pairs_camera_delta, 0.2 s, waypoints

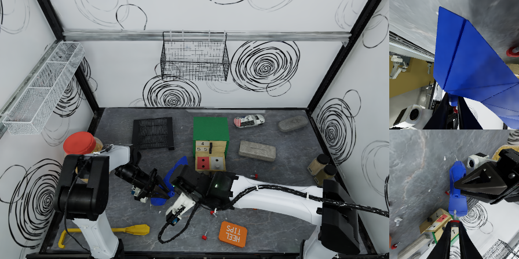R -38 196 752, -38 14 91, -74 -64 -21, 15. L -99 232 791, 82 54 20, 22 -62 76, 16. Camera 861, 1 -64 -76

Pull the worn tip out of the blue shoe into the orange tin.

R: position x=+74 y=-11 z=-11 rotation rx=-12.8 ry=+10.4 rz=+18.3 grip=-15 | L: grip=-16
